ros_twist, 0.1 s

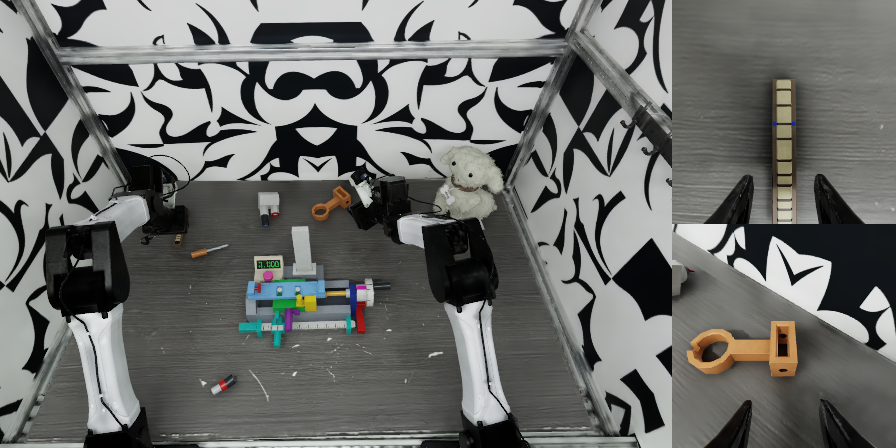R 613 -115 51, 72 47 -52, 59 -80 10, 49. L 556 370 40, 49 3 -87, 5 -100 -1, 41. Camera -130 -47 861, 64 -1 -77, -1 -100 0

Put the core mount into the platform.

right_twist: {linear: {x: -0.002, y: -0.012, z: 0.001}, angular: {x: -0.02, y: 0.03, z: -0.05}}
right_gripper: {position: 0.048}
left_twist: {linear: {x: 0.011, y: 0.002, z: -0.016}, angular: {x: 0.00, y: 0.00, z: 0.00}}
left_gripper: {position: 0.042}
